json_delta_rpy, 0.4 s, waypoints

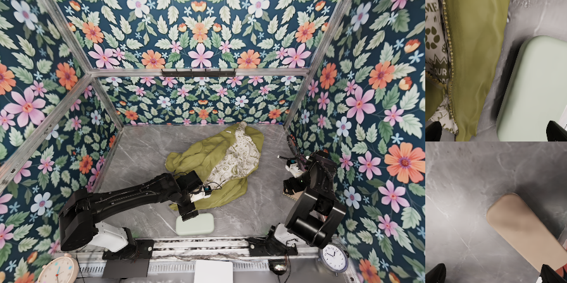R 213 -435 96, 10 3 -99, 21 -98 -1, 89. L 151 45 88, 7 -21 -97, -95 -33 0, 92. Camera -121 -42 857, 64 -2 -77, -2 -100 0

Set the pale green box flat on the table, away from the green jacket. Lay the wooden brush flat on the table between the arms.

{"right": {"position": {"x": 6.4, "y": -39.6, "z": -24.7}, "rotation": {"roll": -0.7, "pitch": 4.1, "yaw": 33.6}, "grip": 0.95}, "left": {"position": {"x": -50.6, "y": -16.1, "z": -17.3}, "rotation": {"roll": 11.8, "pitch": 4.1, "yaw": -13.6}}}
